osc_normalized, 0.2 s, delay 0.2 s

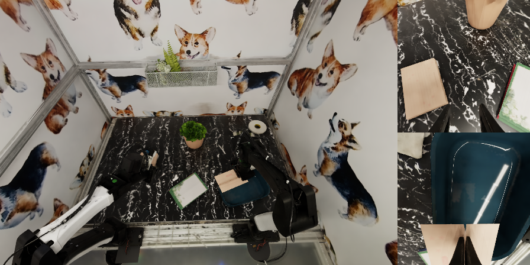R 224 -256 121, 2 -4 -100, -94 -35 -1, 2. L 268 166 146, 65 -31 -69, -44 -90 -1, 36. Camera -128 -49 884, 64 -1 -77, -3 -100 -1

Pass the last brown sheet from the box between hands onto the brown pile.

[0.017, 0.333, 0.008, -0.010, 0.000, 0.098, 1.00, -0.143, -0.157, 0.040, -0.007, 0.001, -0.219, 0.22]
